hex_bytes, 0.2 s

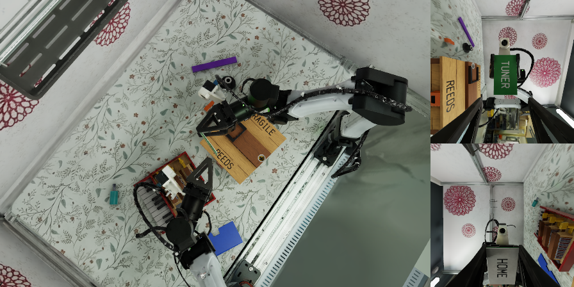R -35 755 180, -88 0 -47, 1 100 -1, 47. L -18 754 85, 36 1 93, 0 -100 1, 72. Camera 985, 0 98 19, 100 0 0

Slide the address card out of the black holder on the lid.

80080080080080080084C80080587E7F77DE80B517
